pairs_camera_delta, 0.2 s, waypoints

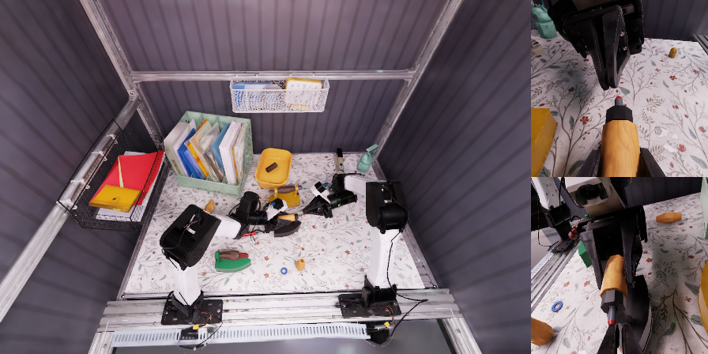R 165 137 878, -94 33 4, -17 -57 80, 1. L 85 168 876, 94 8 33, 16 75 -64, 28. Camera 883, 0 -63 -78

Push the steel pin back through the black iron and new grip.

R: position x=+4 y=+9 z=+6 rotation rx=+1.0 ry=+1.4 rz=-3.7 grip=+1 | L: position x=+0 y=+0 z=+0 rotation rx=+0.1 ry=+0.0 rz=+0.0 grip=-11
